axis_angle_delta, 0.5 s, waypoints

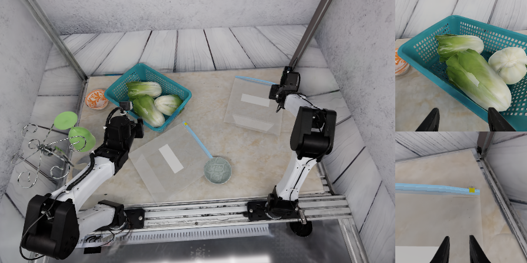R 527 -431 95, 68 -26 -68, -30 -95 6, 24. L 365 233 168, 89 -3 -46, -5 -100 -3, 51. Camera -96 2 912, 46 -3 -89, -6 -100 0

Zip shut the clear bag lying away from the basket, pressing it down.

right position: 6.8 -4.9 -2.4; rotation: 0.50 0.86 -0.12 11.7; gripper: 2.4
left position: -0.1 -8.2 0.3; rotation: -0.03 -0.03 -1.00 17.4; gripper: 5.0
